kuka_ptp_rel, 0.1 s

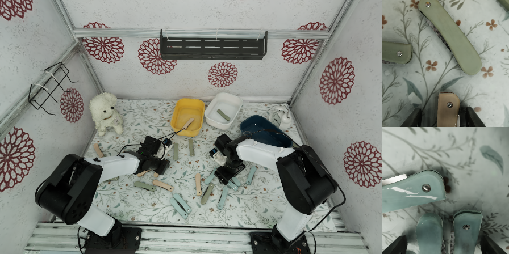R joints 31 103 61 -53 -2 -9, 250 -141 15, -1 1 -100, 65 -76 -1, 78. L joints -24 92 40 -10 2 7, 309 156 15, 42 -26 -87, -53 -85 -1, 45. Camera -102 6 792, 63 3 -77, 3 -100 -1

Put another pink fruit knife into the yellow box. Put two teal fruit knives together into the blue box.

R: PTP_REL {A1 0.02, A2 -0.09, A3 0.00, A4 -0.03, A5 -0.02, A6 0.03}
R: GRIP(77.0)
L: GRIP(46.1)
